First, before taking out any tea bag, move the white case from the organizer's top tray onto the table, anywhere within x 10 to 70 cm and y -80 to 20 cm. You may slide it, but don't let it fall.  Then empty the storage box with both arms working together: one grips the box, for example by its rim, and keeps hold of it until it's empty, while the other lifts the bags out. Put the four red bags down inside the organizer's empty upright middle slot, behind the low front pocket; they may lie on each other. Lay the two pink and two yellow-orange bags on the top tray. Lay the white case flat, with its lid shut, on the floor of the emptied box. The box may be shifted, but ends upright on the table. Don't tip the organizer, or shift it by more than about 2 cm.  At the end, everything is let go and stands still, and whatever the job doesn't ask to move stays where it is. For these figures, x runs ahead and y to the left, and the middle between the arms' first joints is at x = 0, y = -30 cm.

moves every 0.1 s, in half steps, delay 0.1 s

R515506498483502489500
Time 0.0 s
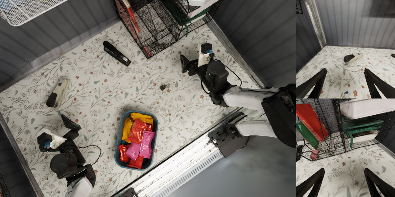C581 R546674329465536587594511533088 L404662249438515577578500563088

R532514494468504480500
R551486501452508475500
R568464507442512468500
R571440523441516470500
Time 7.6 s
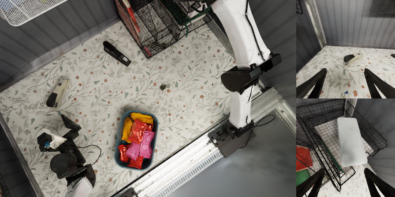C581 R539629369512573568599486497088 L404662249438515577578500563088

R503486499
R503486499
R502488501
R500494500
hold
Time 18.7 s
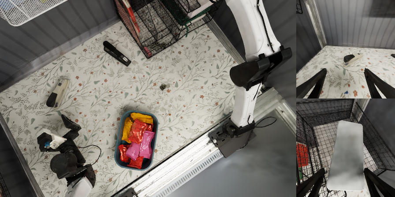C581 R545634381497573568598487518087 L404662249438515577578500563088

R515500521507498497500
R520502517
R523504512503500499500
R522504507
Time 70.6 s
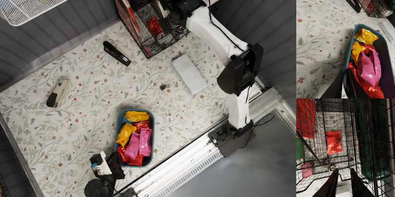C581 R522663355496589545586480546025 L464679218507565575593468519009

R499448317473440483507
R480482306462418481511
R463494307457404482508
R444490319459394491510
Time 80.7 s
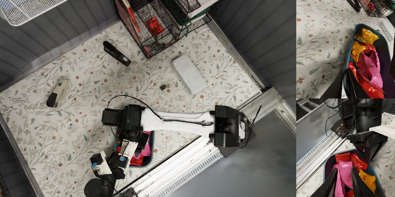C581 R485665219490567427404514525028 L464679218508566575593468519009

R503504499499500497507
hold
hold
R500500500500500500507
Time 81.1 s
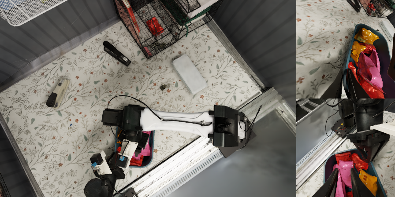C581 R486665219491567427404515525026 L464679218508566575593468519009

hold
hold
R500500500499500502507
hold
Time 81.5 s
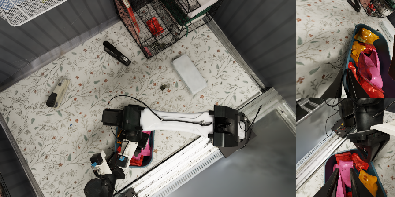C581 R486665219491567427404515525022 L464679218508566575593468519009

hold
R500500500500500500507
hold
hold
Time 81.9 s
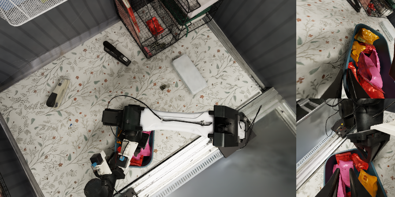C581 R486665219491567427404515525018 L464679218508566575593468519009

R500500500500500500507
hold
hold
R500500500500500500507
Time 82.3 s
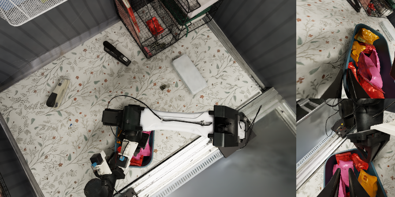C581 R486665219491567427404515525016 L464679218508566575593468519009

hold
hold
R500500500500500500507
hold
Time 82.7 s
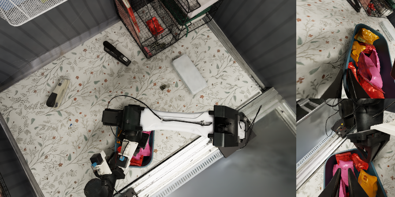C581 R486665219491567427404515525012 L464679218508566575593468519009

hold
R500500500500500500507
hold
hold
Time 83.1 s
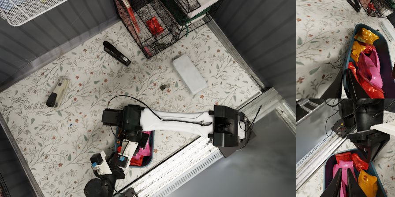C581 R486665219491567427404515525009 L464679218508566575593468519009

R500500500500500500507
hold
hold
R500500500500500500507
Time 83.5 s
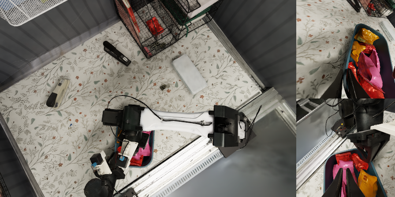C581 R486665219491567427404515525006 L464679218508566575593468519009

hold
hold
R500500500500500500507
hold
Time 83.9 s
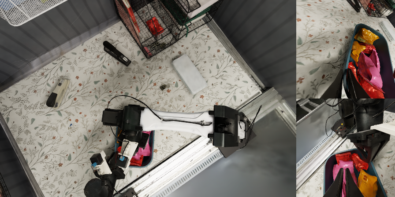C581 R486665219491567427404515525003 L464679218508566575593468519009

hold
R500500500500500500507
hold
hold
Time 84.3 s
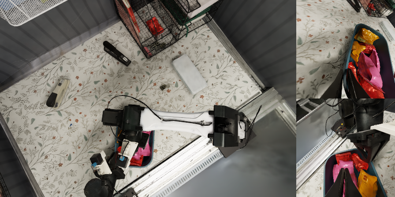C581 R486665219491567427404515525000 L464679218508566575593468519009

hold
R500500500500500500540
R500500500500500500540
R500500500500500500540
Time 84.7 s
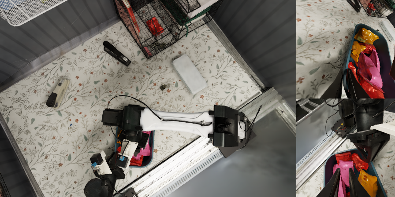C581 R486665219491567427404515525039 L464679218508566575593468519009

R500500500500500500540
R500500500500500500533
R500500500500500500514
hold
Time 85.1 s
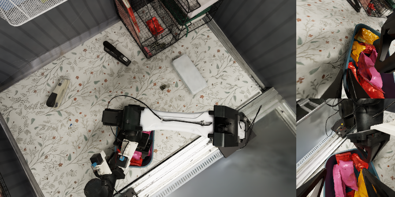C581 R486665219491567427404515525080 L464679218508566575593468519009

hold
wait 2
R487506520514486535500
R472512541529470570500
R491526544533470572500
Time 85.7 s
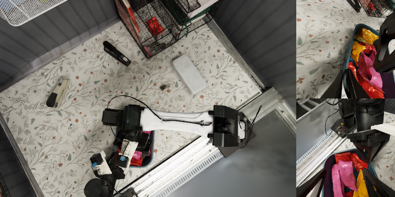C581 R485669220489569428402506521080 L464679218508566575593468519009

R508524540532476565500
R504520512524484548500
R491522492517490534500
R474524477510494522500
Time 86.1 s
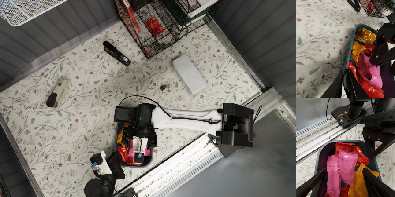C581 R489676225481573434402485511080 L464679218508566575593468519009

R475526465507496516500
R478526460505498510500
R480534464503500507500
R490544470503502499500
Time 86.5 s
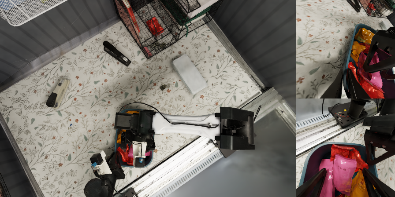C581 R486679219478572435403478508080 L464679218508566575593468519009

R498550473503500495500
R500540481
R500526488
R500516496
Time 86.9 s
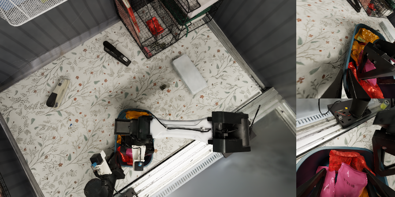C581 R486684216480573434402479507080 L464679218508566575593468519009

R501514498
R501512498
R501512498
R501512498
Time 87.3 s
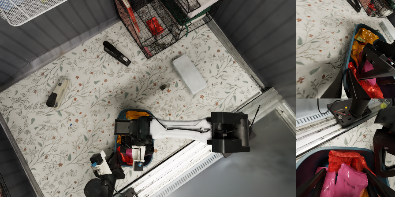C581 R486684216479573435402479508080 L464679218508566575593468519009

R503510499
R502508501
R502506501
R502504501
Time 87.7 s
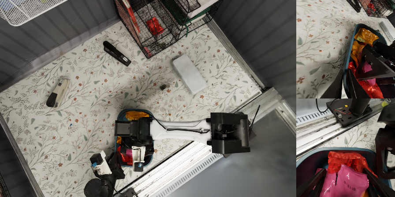C581 R486685216479574436403479508080 L464679218508566575593468519009

hold
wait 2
R502502501498500499495
R502502501498500499495
R502500501498500499492
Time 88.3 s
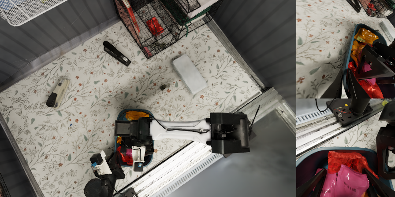C581 R486685216480574436402480508076 L464679218508566575593468519009

R502498501500500500492
R502498501500500500492
R500498500500500500492
R500496500499500502492
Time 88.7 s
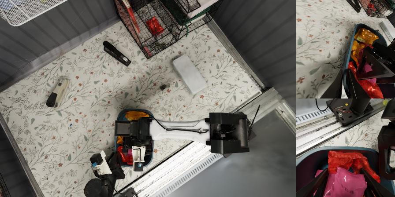C581 R486686216480574436402480508065 L464679218508566575593468519009

R500496500499500502492
R500496500499500502492
R500496500500500500492
R500496500500500500492
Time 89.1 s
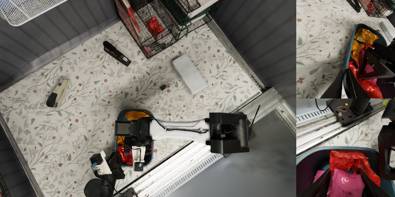C581 R486686216479574436402479508054 L464679218508566575593468519009

R500496500498500499492
R500496500500500500492
R503496499498500499492
R503496499498500499492
